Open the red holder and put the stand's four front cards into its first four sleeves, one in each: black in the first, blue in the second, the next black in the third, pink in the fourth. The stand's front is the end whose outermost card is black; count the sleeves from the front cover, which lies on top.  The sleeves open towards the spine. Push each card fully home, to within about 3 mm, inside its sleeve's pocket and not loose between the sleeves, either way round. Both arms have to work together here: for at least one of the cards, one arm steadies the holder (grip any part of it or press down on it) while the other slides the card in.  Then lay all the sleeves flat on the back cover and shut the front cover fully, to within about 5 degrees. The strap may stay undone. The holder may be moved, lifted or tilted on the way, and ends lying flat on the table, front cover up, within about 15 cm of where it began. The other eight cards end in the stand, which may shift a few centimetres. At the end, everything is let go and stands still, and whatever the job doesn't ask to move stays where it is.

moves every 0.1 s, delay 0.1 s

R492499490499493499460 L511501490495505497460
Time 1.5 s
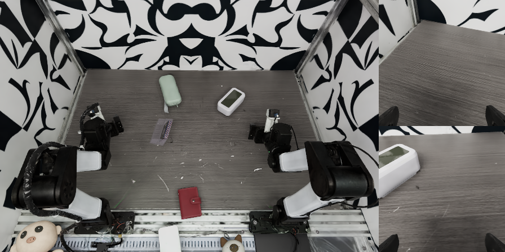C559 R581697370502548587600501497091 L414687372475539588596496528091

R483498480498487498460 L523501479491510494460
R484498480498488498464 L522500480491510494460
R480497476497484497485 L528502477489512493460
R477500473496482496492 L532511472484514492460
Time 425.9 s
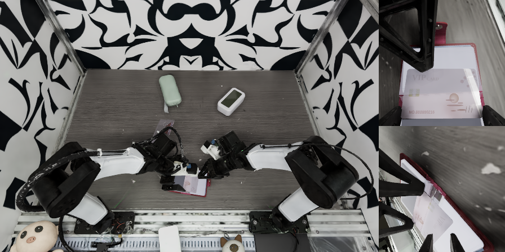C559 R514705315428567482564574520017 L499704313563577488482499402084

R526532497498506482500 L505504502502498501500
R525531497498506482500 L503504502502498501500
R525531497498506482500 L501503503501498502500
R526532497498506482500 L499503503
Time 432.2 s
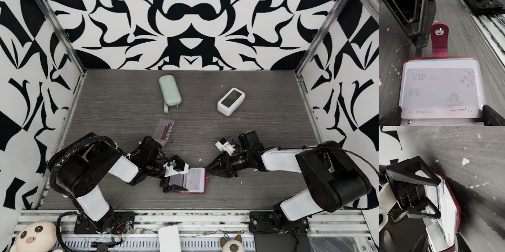C559 R520697318412546487547588491028 L501704313588545489488499401084

L502495498501502498500
L501496500
L501497501
L501498501
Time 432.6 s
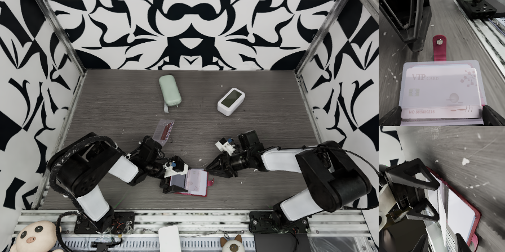C559 R520697318412546487547588491028 L501703312589544487486498401084

L501498501
L501498502
L501498502
L500499502
hold
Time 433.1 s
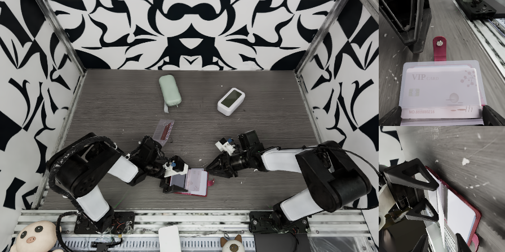C559 R520697318412546487547588491028 L501703313589543487486499401084

hold
hold
R495502500500499499500
R491504500499498499500
R491504501
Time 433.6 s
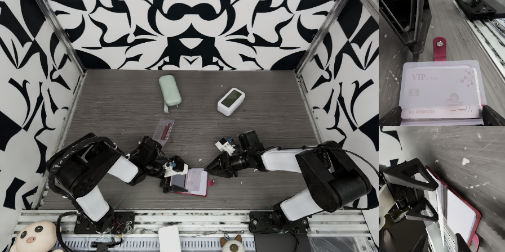C559 R520697317412546486547588492028 L501703313589543487486500401084

R491506502
R492508501
R492507501
R493508501
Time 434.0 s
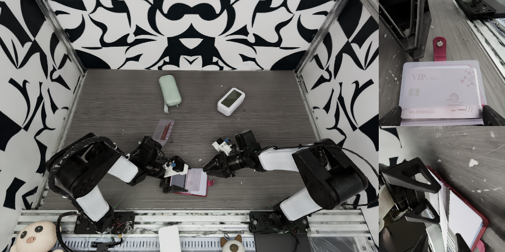C559 R518698318412546485547588493028 L501703313589544487486500401084

R493509500
R493509499
R493509498
R496509499
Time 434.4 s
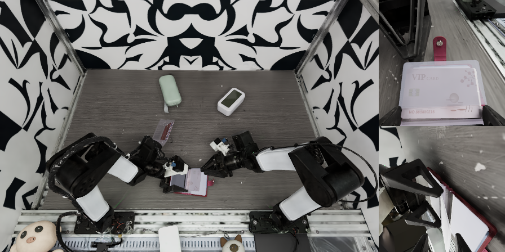C559 R515698318412545485547588493028 L501703313589544487486499401084

R499509499
R500509498498500498500
R501508497
R501508497
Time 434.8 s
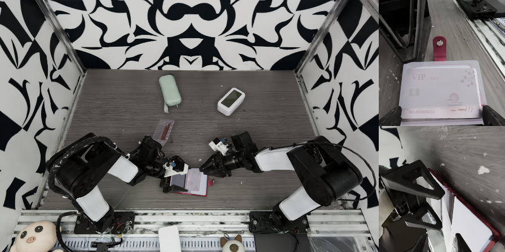C559 R515698318412545485547588493028 L501703313589544488487500401084

R501508498
R500507498
R500504498
R500502499
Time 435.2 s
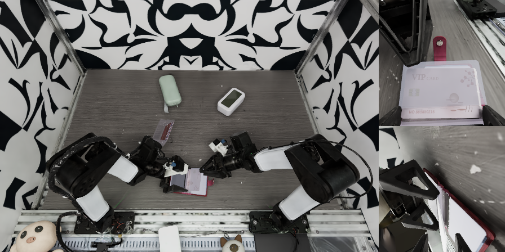C559 R515700318413547484548587491028 L501703313589544488487500401084

hold
hold
R500501500501500500495 L501500500500500499514
R500502501501499501495 L501500500500500499507
